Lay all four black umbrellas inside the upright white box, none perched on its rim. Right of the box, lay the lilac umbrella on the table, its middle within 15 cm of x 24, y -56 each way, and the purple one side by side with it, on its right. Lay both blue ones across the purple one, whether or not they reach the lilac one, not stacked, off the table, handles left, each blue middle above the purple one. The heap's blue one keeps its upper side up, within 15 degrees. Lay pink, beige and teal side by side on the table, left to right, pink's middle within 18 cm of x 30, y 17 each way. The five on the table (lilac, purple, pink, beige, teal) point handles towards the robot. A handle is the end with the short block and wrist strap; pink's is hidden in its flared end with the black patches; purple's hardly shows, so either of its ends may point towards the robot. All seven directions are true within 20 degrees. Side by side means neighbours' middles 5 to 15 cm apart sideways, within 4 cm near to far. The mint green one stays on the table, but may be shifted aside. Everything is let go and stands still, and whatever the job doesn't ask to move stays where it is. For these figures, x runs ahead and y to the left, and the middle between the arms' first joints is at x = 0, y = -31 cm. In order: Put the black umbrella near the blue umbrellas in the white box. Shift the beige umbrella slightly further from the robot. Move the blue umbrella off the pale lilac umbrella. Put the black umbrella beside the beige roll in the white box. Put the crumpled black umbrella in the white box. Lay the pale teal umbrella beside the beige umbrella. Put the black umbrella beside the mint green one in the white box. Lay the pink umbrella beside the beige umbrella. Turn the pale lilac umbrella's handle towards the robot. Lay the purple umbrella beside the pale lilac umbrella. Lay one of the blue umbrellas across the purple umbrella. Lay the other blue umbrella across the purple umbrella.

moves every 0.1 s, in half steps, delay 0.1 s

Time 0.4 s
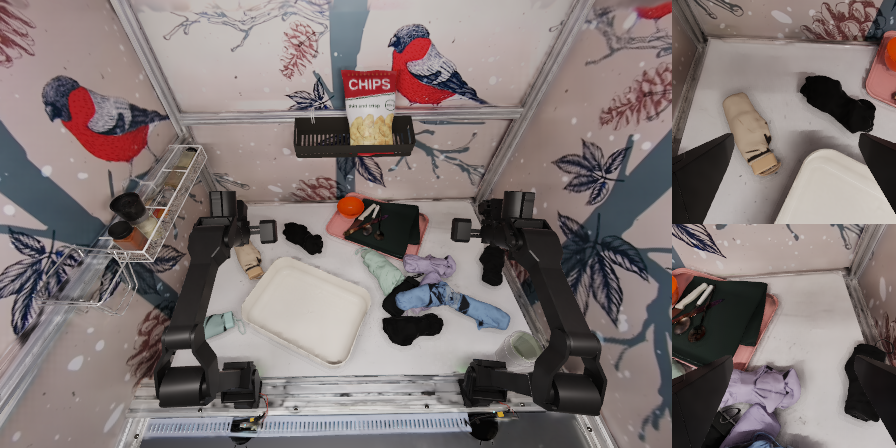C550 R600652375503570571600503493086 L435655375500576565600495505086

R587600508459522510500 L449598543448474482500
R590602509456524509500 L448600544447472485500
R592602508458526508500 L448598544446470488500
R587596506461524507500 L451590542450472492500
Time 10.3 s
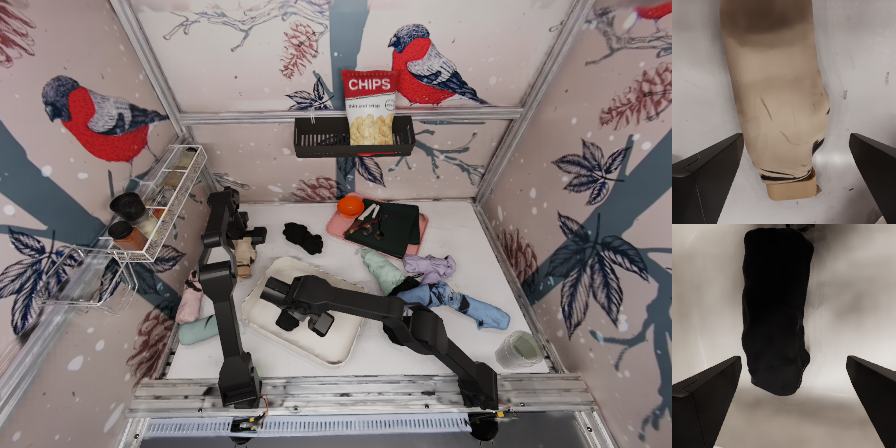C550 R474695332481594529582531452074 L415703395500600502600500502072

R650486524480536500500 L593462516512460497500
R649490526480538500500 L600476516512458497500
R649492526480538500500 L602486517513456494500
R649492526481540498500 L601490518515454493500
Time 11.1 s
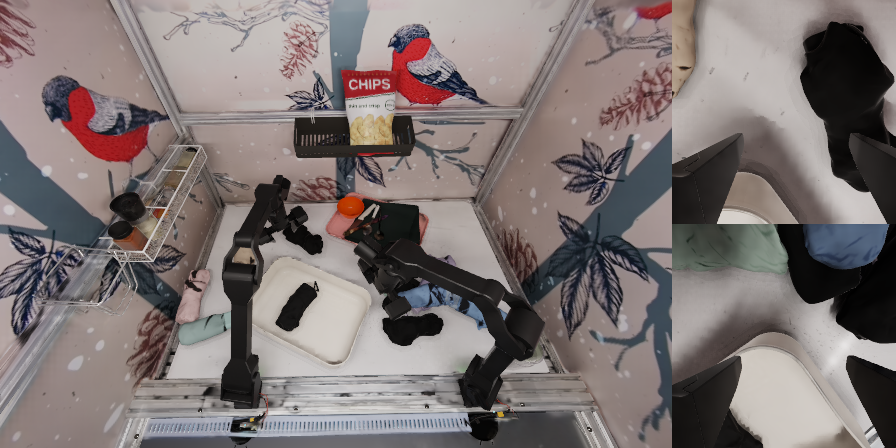C550 R533688343493599512543514411074 L454694402499598518582490557072

R645490523486540493500 L589492516511460491500
R641492523486538493500 L579492514508466490500
R608494519489528494500 L555494510507476492500
R578494512491520495500 L541496508506482493500
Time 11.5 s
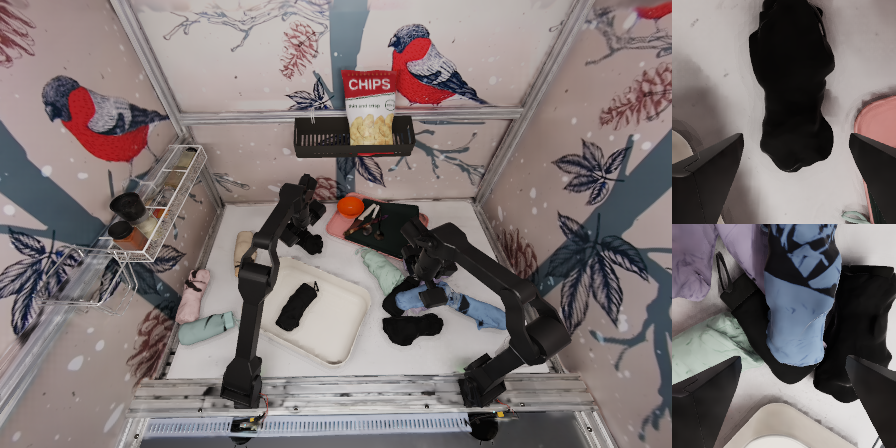C550 R562686347500600503518503402074 L471692404499597525563481575072

R536496506497508499500 L520498504503490497500
R512500501 L507500501
hold
hold
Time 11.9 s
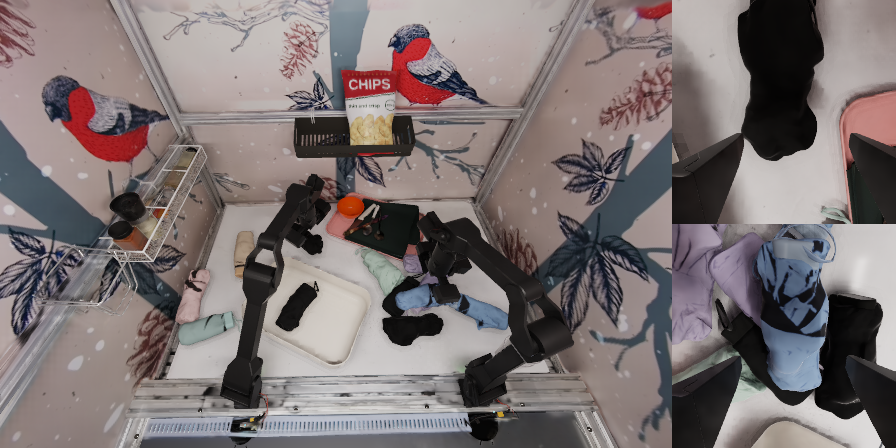C550 R569685349501600501512501401074 L475692405500596526558479579072

hold
hold
R499518498499502503500 L493518508499502503500
R497538499500502504500 L484536514495502504500
R493562499499502507500 L476562520494502505500
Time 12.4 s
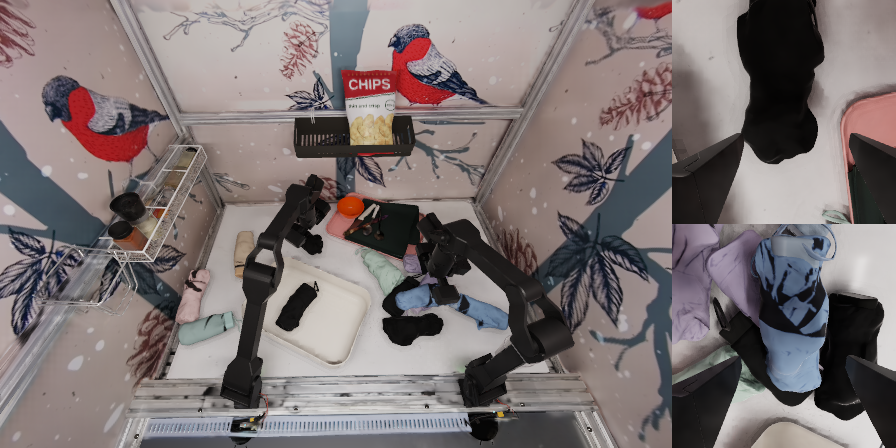C550 R569688348500600501512501401074 L474694406499597526559480578072

R493572499499502512500 L475578522492502506500
R495562498498502510500 L484570518494502505500
R496550500499502507500 L491554513495500504500
R494538501501500506500 L496540511496500502500
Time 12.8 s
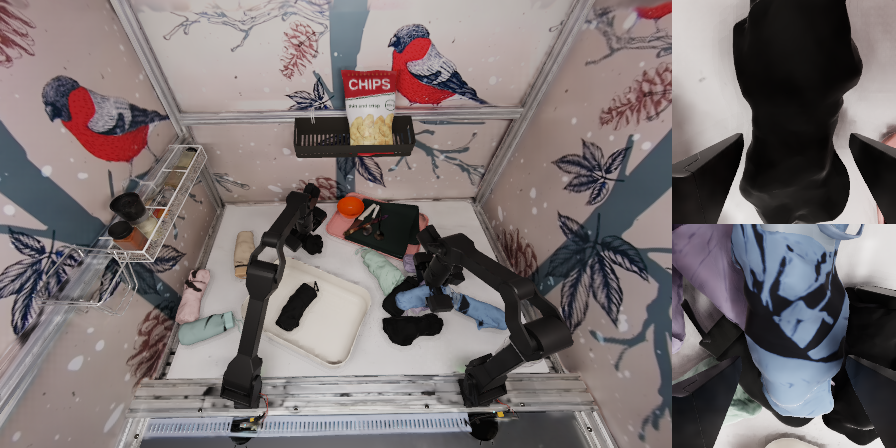C550 R568700348494600500510501401074 L470708409496598521560486579072

R496534500 L499536507
R497520499 L499520503
R499506498 L500506500
hold
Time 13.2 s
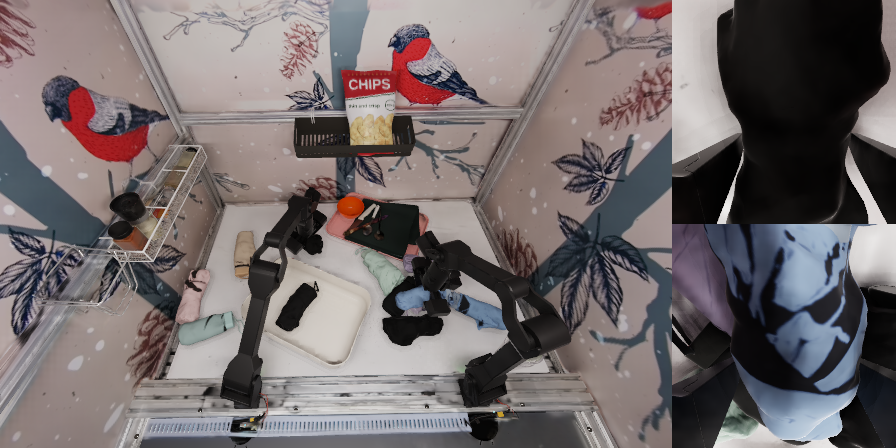C550 R567705348492600500510501401074 L469713410495598520560487579072

hold
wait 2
R500500500500500500460 L500500500498500501460
R498500501501500502460 L500502500498500501460
R500500500498500501460 L500500500500500500460
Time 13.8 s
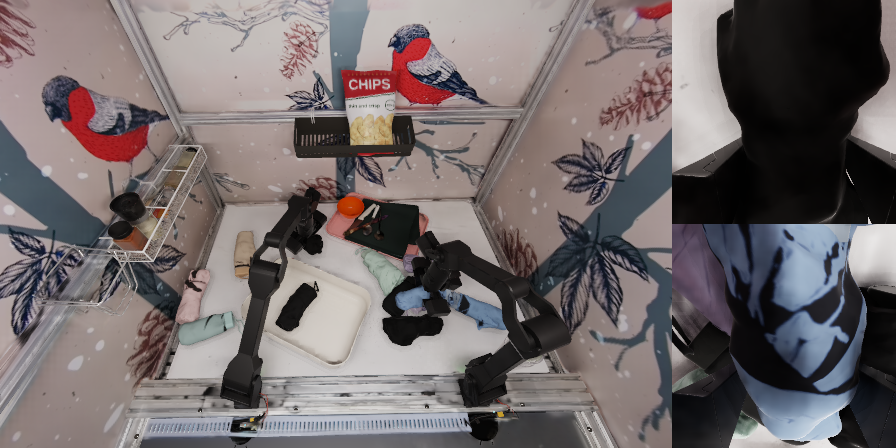C550 R567705348492600500510501401052 L469713410495598519560488579049

R500500500500500500466 L500500500500500500471
R500500500500500500469 L501500502500500500472
R500502500500500500471 L500500500500500500472
R500500500500500500471 L500500500500500500472
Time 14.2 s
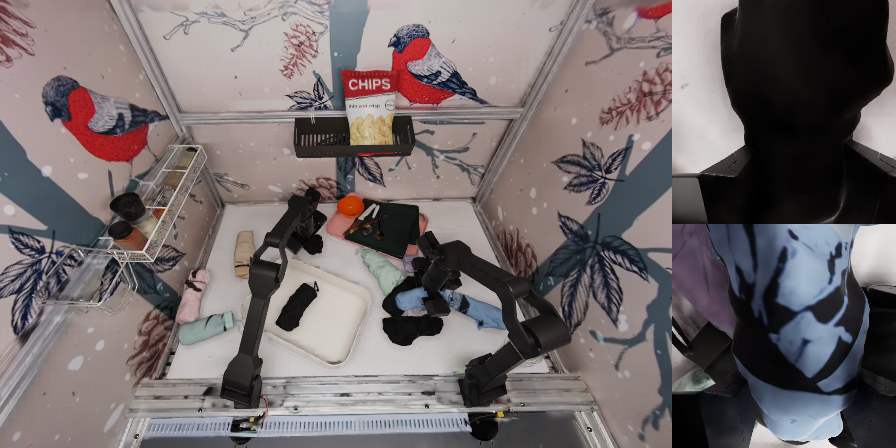C550 R567705348491600500510501401040 L469713410495598519560488579039

R500500500500500500471
R500488500 L500482500504500498490
R500474500 L500464500506500499490
R520460510502486499490 L499426498514502498490
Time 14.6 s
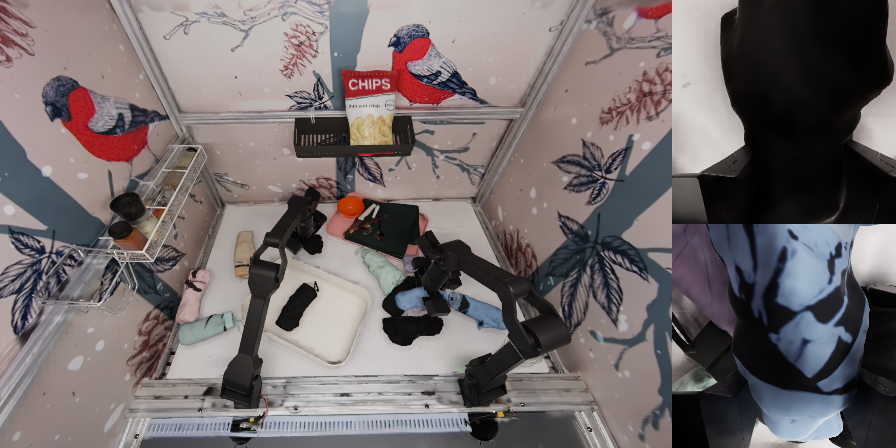C550 R567704348491600500510501401040 L469712410495598520560487579039

R540454521503472497490 L498394496520504495490
R571460540505448496490 L488388459513524500490
R590470551504434494490 L479392426506544508490
R602478554502424495490 L468428392496564515490
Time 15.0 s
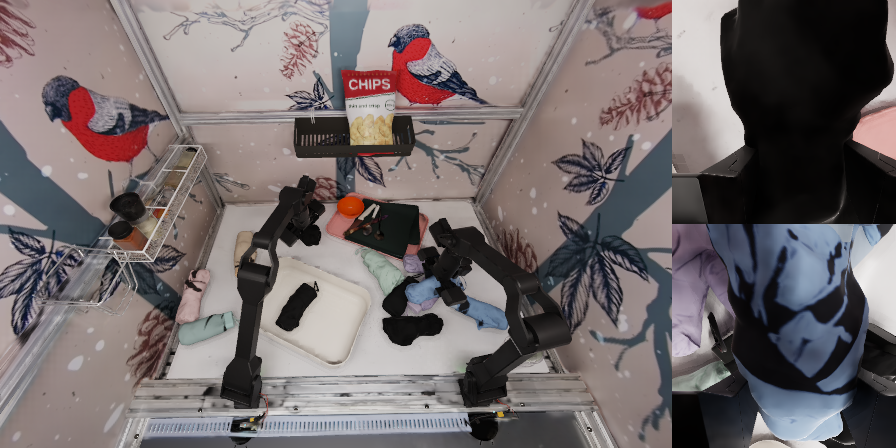C550 R577696353492600499534502406040 L468692406499596530568479570038

R602482554501422493490 L464454374489574518490
R603486556501422493490 L459476363482580519490
R604486558502422495490 L459480363482584517490
R606488557500424496490 L461486362482584513490
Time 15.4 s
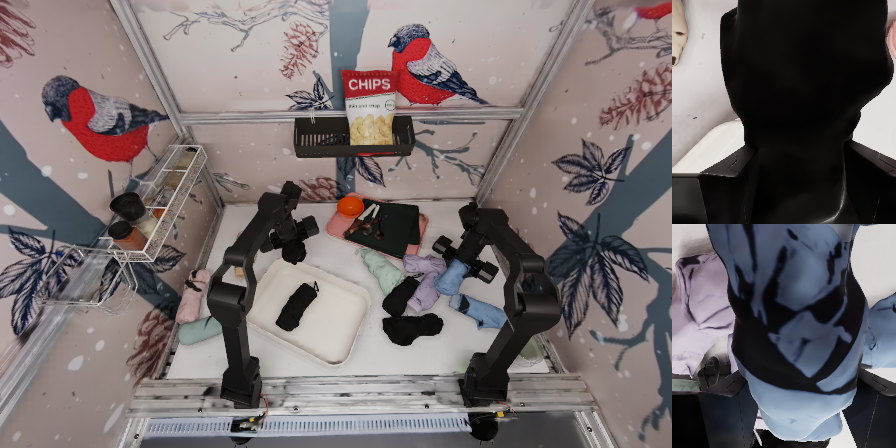C550 R597693365496600497578501437039 L460683381502598521596492527038

R605490555497424495490 L460488360481584511490
R599514552496426495490 L459516369484580508490
R590532551497430497490 L463542376485578505490
R561558536497454499490 L477584420490552502490
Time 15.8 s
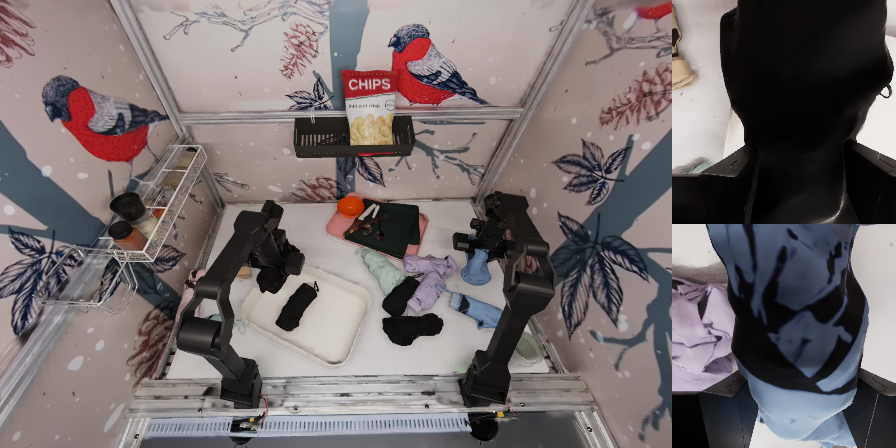C550 R617695376499600493599500484039 L452683354504600507596498471038

R536572521497474499490 L490610463496526500490
R513568509496490502490 L498604490
R504554505 L499584498
R501536502 L502558504
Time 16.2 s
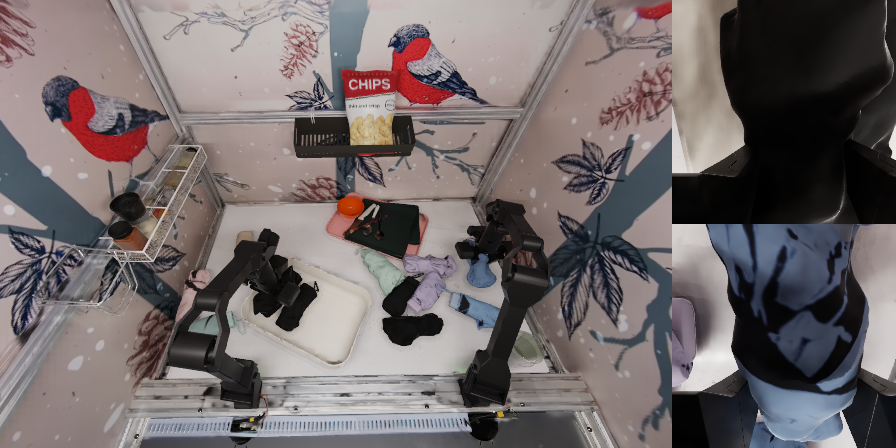C550 R624708379500600491600500502039 L450702346505600502589497454038

R500530500 L501542502
R499516503 L501520502
R500504500 L499506503
L500500500
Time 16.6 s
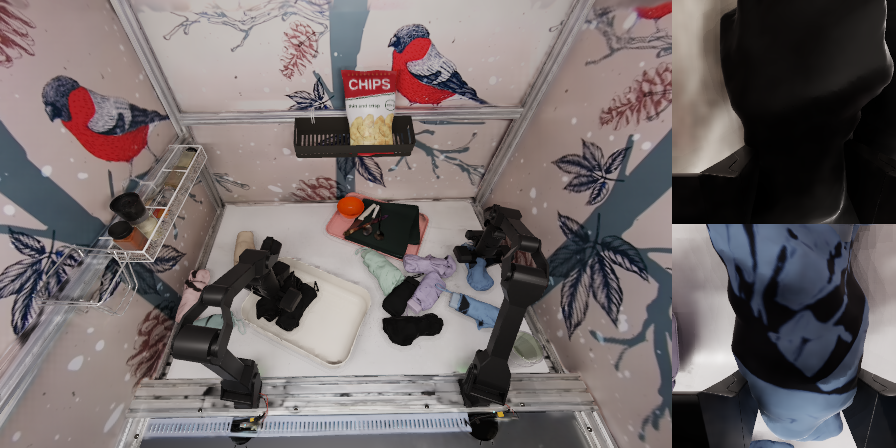C550 R624713379500600491600500502039 L450709346505600503589497454038

hold
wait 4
R500500500500500500534 L500500500500498500520
R500500500500500500534 L500500500500498500520
R500500500500500500530 L500500500500500500518
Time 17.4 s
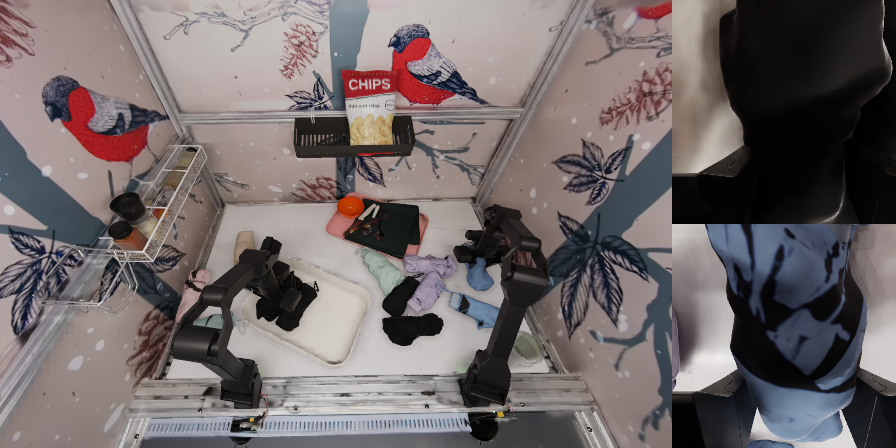C550 R624713379500600491600500502052 L450709346505600503589497454049

R500500500500500500510
hold
hold
hold
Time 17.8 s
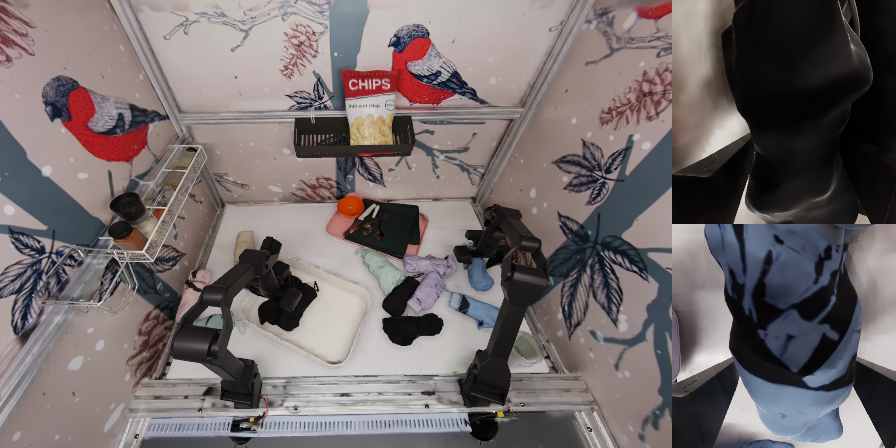C550 R624713379500600491600500502074 L450709346505600503589497455057

R501476502 L497474499
R500450504 L497450497
R468428484499518498500 L478414490499478503500
R437418459499538498500 L460396481496454506500
R406444433500558496500 L435420477499418507500
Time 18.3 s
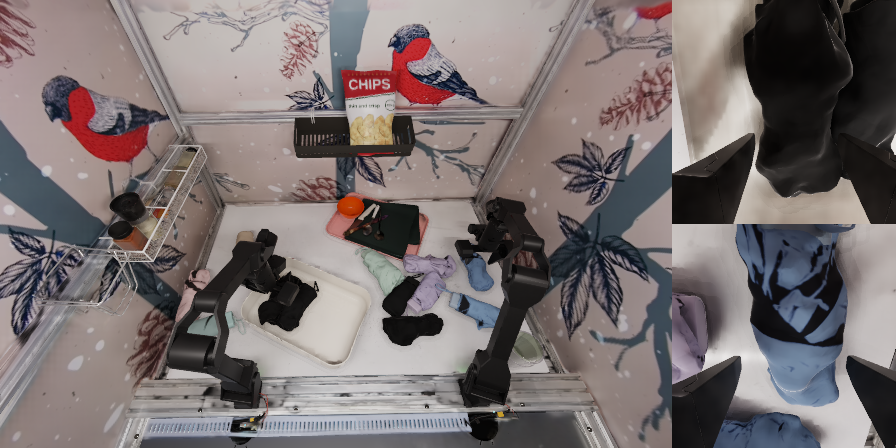C550 R620702378500600491600499494074 L447697345504600503593497463057

R390472419500568496500 L419460471499396512500
R381494409500572496500 L411492470501386513500
R382494411503572497500 L414502471501386513500
R383496409501572497500 L412508472506386513500
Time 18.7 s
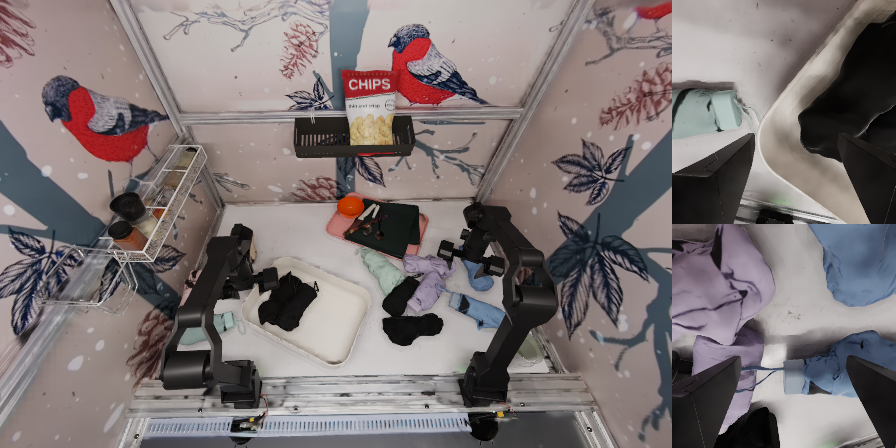C550 R599695362501600491587495450074 L431689340494600502595505532057

R381496409501572497500 L412510472511386515500
R381494409500572496500 L411510470514386516500
R381494409500572496500 L413508469516388517500
R387494411499570498500 L416508470518392516500
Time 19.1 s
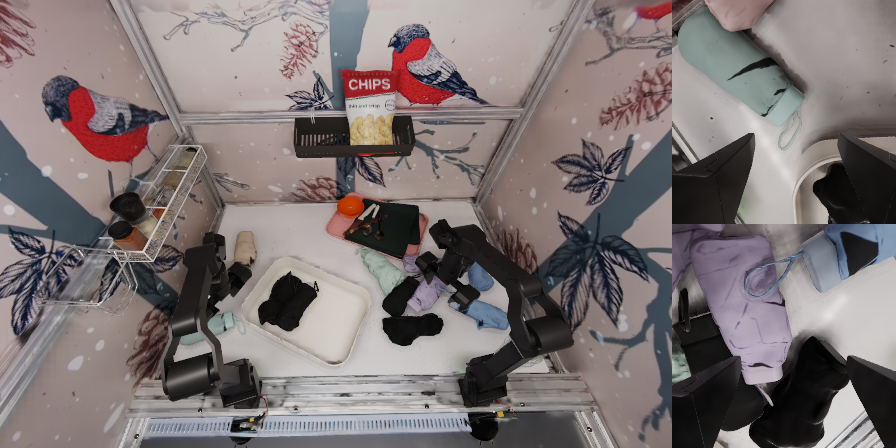C550 R575694344502600493552493415074 L414691334482598500542508590057

R390496414499568498500 L419508473521396517500
R414496434499552498500 L436506481519420513500
R438496451499536498500 L454504486516442510500
R472498478499518498500 L479504492506472504500
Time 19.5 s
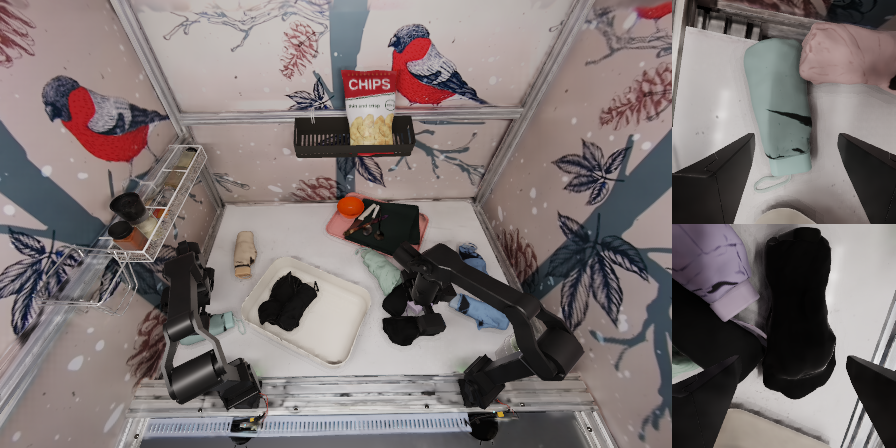C550 R555692328501600492512492401074 L399692329473596498479496598057

R490500493 L494500496503492501500
hold
hold
hold
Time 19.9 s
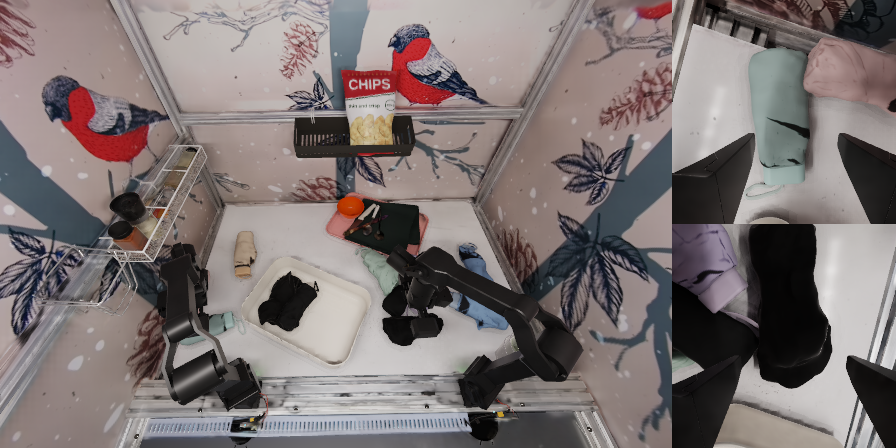C550 R553692327501600492507492401074 L398692329472596498472494596057

hold
R501522497 L497514497500498500519
R500542496 L494528492499496498519
R504566494 L487562486498496490508
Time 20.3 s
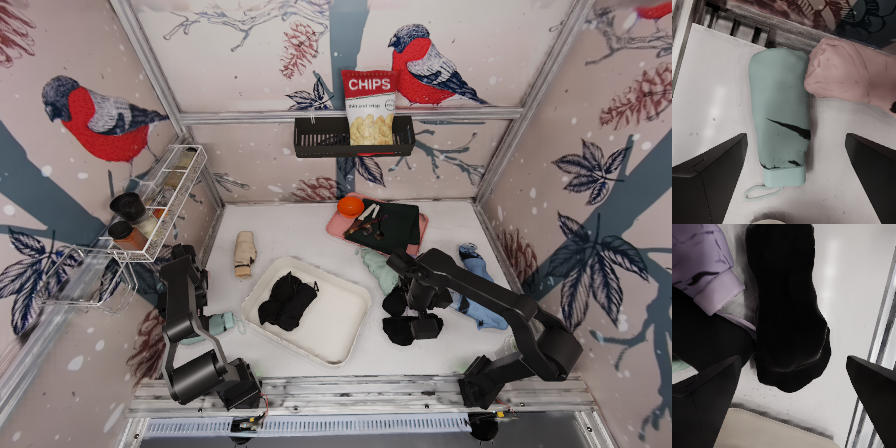C550 R553695326502600492507492401074 L397694328472596498471494596073

R503580492 L479586483501496482500
R503572492 L483580486501496482500
R501554493 L487562491501498484500
R501540497 L491546495500500487500
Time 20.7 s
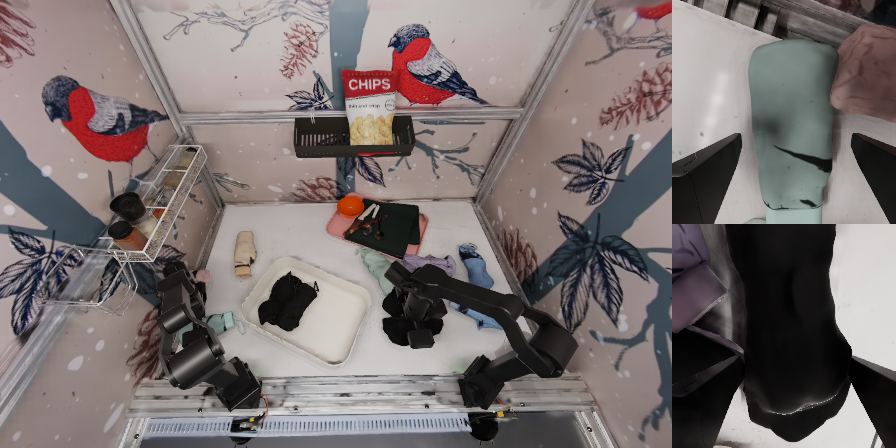C550 R554708325501600492507492401074 L394708325482598497467497595075

R502536495 L493540494501500488500
R501520497 L497522497501500493500
R502508499 L497506499
hold
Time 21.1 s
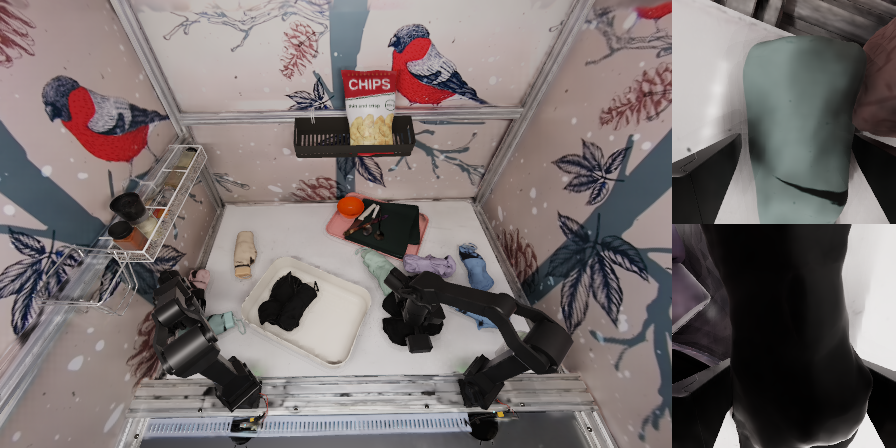C550 R554714324501600492507492401074 L393715324489599498467498594075

hold
hold
hold
R500500500500500500460 L500500500500500500460
R502500499500500500460 L502502499500500500460
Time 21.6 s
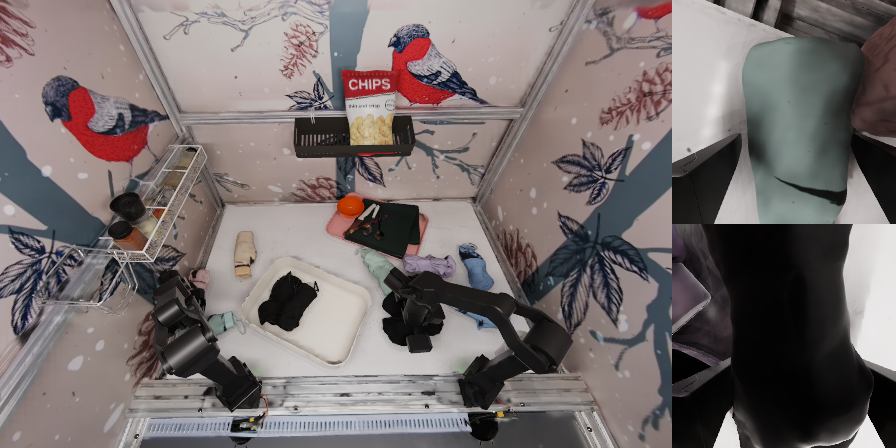C550 R554714324501600492507492401066 L393714324489599498467498594068

R500500500500498500460 L500500500500500500460
R500500500500500500469 L500500500500500500468
R499500498500500500472 L498500501501500502474
R500500500500500500473 L500500500500500500474
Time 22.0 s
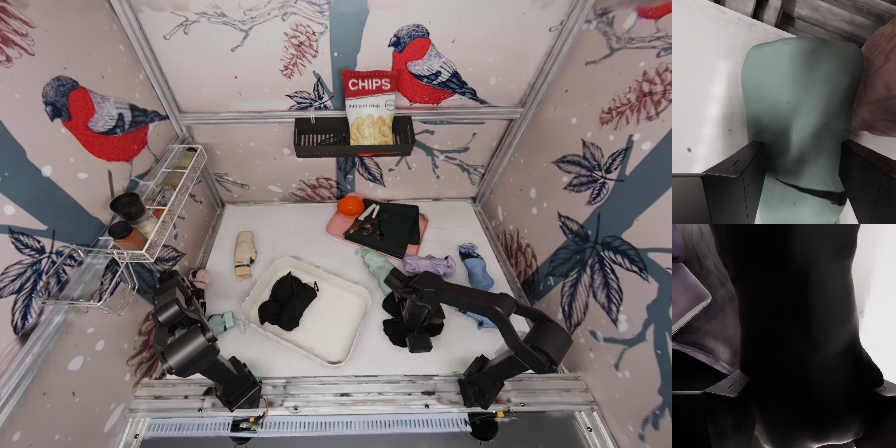C550 R554714324501600492507492401038 L393715324489599498467498594037

R500500500500500500473 L502500499500500500474
R500488500 L501482502499500507490
R500474500 L502468499497498512490
R500448500 L497430503496502524490
